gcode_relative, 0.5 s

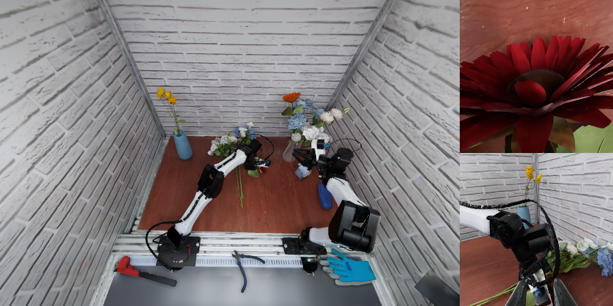R 349 -252 306, 46 89 -1, 89 -46 -2, 20. L 444 -90 46, 25 -33 -91, -93 18 -32, 3. Camera -131 64 894, 63 0 -78, 1 -100 1

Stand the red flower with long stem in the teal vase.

T2 G91 G1 X-6.1 Y56.9 Z101.1 A-15.4 B-1.5 C7.3 S0.0
